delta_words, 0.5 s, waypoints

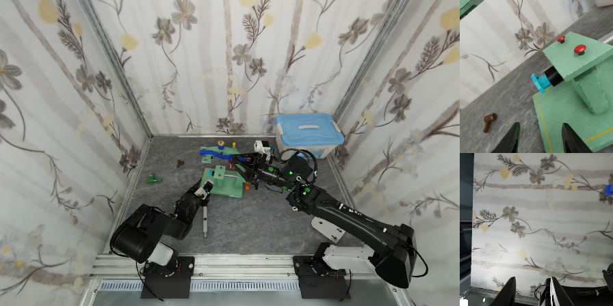R 18 484 362, -93 -15 34, -12 99 9, 34. L -127 791 450, 26 21 94, 79 52 -34, 42. Camera 897, 0 78 63, 100 0 0

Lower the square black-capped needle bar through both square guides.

R left 7 down 4 away 7 tipnear 2 cw 1 close 1 L left 3 down 9 near 13 tipnear 15 ccw 15 tipright 16 close 1
